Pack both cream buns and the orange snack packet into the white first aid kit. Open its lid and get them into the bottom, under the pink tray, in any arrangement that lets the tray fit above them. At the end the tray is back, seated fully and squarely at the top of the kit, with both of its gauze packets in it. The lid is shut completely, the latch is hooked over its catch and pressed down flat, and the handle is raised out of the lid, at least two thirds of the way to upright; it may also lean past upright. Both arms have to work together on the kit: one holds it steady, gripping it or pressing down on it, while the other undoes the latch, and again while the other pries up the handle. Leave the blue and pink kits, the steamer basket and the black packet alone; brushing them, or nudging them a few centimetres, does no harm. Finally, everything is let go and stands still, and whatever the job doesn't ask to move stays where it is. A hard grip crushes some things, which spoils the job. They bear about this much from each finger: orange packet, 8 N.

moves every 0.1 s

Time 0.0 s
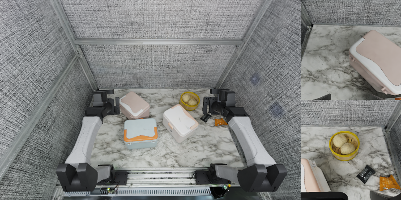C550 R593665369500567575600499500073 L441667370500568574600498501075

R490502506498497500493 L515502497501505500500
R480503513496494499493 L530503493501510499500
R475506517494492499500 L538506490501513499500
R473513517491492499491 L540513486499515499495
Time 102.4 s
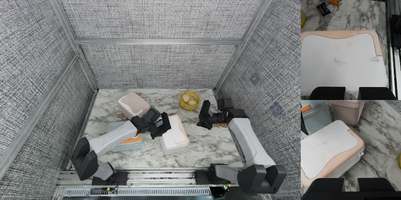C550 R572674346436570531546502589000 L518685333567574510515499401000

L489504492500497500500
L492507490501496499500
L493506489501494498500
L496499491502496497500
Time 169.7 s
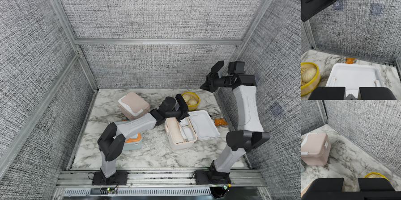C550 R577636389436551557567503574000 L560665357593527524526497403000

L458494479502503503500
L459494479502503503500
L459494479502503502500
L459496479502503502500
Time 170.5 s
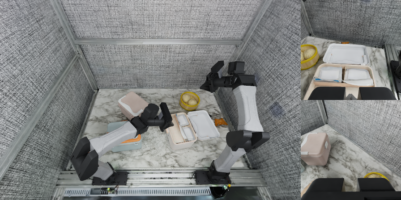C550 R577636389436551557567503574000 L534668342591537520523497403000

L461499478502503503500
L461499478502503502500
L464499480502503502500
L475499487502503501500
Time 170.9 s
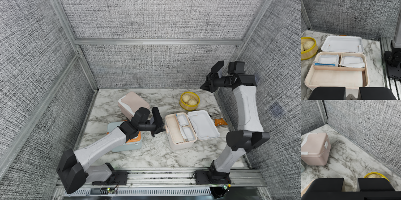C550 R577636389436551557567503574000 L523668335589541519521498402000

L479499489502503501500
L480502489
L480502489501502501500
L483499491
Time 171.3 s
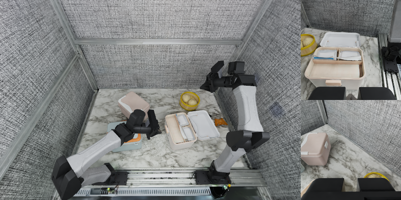C550 R577636389436551557567503574000 L517669331589542517520498402000

L486499493501502501500
L487500494
L489500494
L489500494
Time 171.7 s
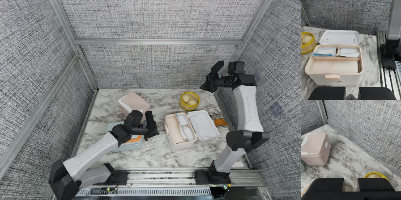C550 R577636389436551557567503574000 L514669329589543517519499402000

L489500494
L489500495500501500500
L492500497
L495500498
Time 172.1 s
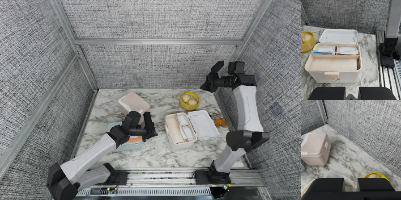C550 R577636389436551557567503574000 L512669328588544516519498402000

L496500498
L496500499
L496499499
L496499499
L497499499
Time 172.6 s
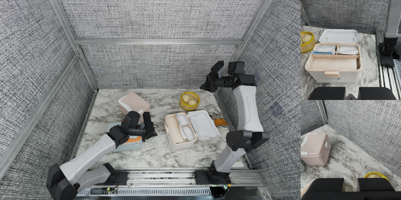C550 R577636389436551557567503574000 L511669328589543516519499402000

hold
hold
hold
hold
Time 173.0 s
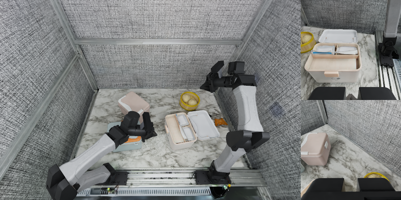C550 R577636389436551557567503574000 L511669328589543516518499402000

hold
R494512491499494496514
R489524483498488492505
R489522483500488492500
R489517482503485490500
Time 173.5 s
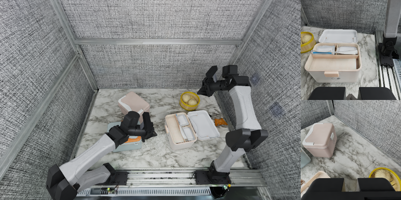C550 R574646385433558546560506579000 L511669328589543516518499402000

R490516477505483488507
R492509480506486490507
R492511480507485489508
R493515478506483487506
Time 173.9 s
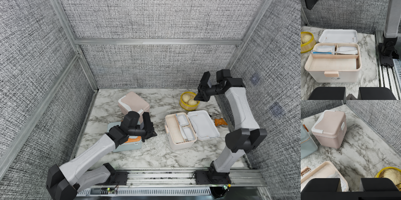C550 R569654379431564534547504588006 L511669328589543516518499402000

R495510481506486489500
R495513482506485488500
R495516478506483487500
R496511482505487489500
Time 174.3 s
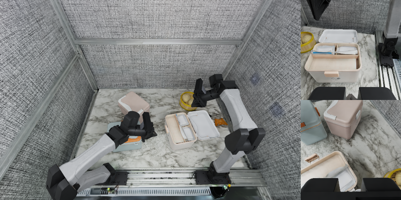C550 R566661372433571521532503595007 L511669328589543516518499402000

R496513482506485489507
R497517479505483488507
R495523474504480486506
R494524474504478486500
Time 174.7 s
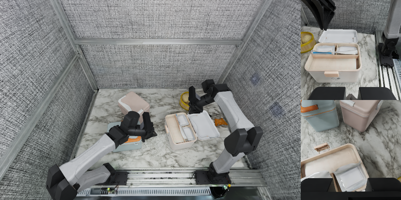C550 R562670365438578507514503599014 L511669328589543516518499402000

R499513484505485490500
R501511486506486490500
R502510486506486491500
R500512485504486491500
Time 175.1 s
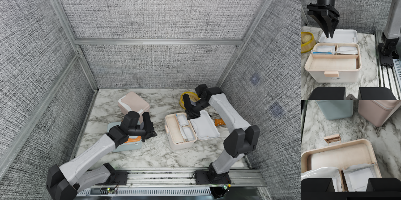C550 R560677359444583496499504600015 L511669328589543516518499402000

R502505491505490493500
R503503492505491494500
R503503492504492494500
R502503491504492495500
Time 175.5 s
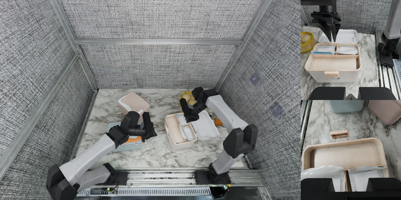C550 R559681356449585491490504599015 L511669328589543516518499402000

R502502493504493495500
R503501494504493496500
R503500494504494496500
R503501494504494496500
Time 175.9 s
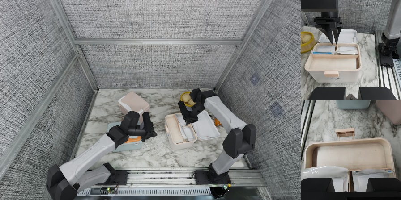C550 R559683354452587488485505599015 L511669328589543516518499402000

R503500494504494496500
R503497497505495497500
R503495499505497498500
R503494499505498499500
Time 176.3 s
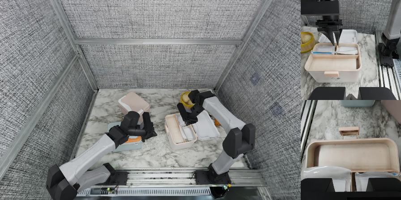C550 R559685353454588486482506598015 L511669328589543516518499402000

R503494499504498499500
R503493499505498499500
R503493500505498499500
R503494500504499499500
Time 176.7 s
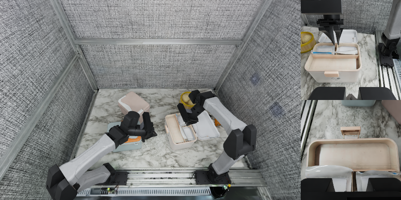C550 R559684353454588488481504598015 L511669328589543516518499402000

R502496501
hold
hold
hold
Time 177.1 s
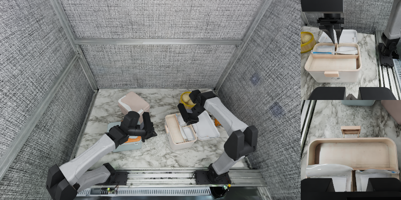C550 R560683353455589489480503598015 L511669328589543516518499402000

hold
R498508502
R498514503500499500500
R499516501
R500516500
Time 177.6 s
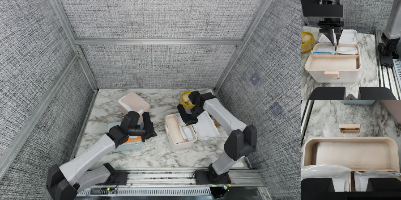C550 R559686353455589489480501598015 L511669328589543516518499402000

R500515501
R500514500
R500511500
R500511499
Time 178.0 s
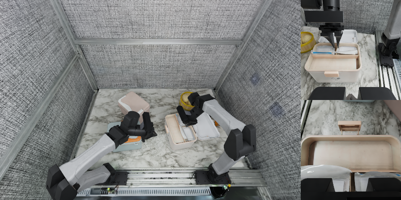C550 R559689353455589489479501598015 L511669328589543516518499402000

R500511500
R500513499
R500512500
R500509500
